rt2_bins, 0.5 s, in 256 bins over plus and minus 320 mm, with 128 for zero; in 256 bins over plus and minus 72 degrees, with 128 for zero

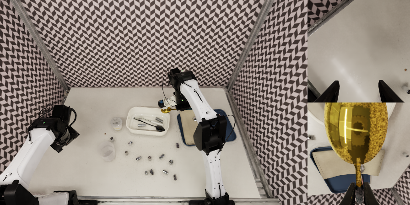R 437 -196 164, 14 -14 -98, 99 9 13, 11. L 252 364 153, 22 32 -92, 80 -60 -1, 58. Camera -111 -60 877, 64 1 -77, 0 -100 -1

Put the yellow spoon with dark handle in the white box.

0 123 179 120 137 119 116 255 128 128 128 128 128 128 88
